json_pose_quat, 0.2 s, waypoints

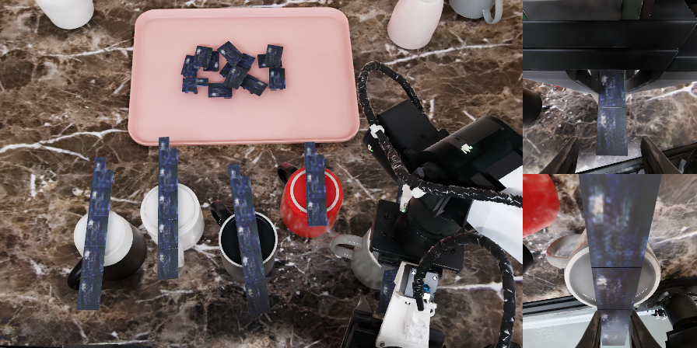R 153 -190 134, -16 4 -99, -24 -97 0, 25. L 92 -174 129, 70 -16 -69, -22 -97 -1, 56. Camera 5 -9 787, 38 -1 -93, 1 -100 2
{"right": {"position": [0.153, -0.190, 0.134], "rotation": [0.008, -0.990, 0.119, 0.080], "gripper": 0.025}, "left": {"position": [0.092, -0.174, 0.129], "rotation": [0.041, 0.915, -0.104, 0.388], "gripper": 0.056}}

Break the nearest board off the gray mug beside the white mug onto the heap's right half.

{"right": {"position": [0.153, -0.189, 0.133], "rotation": [0.013, -0.990, 0.116, 0.079], "gripper": 0.000}, "left": {"position": [0.091, -0.175, 0.130], "rotation": [0.042, 0.915, -0.105, 0.387], "gripper": 0.000}}
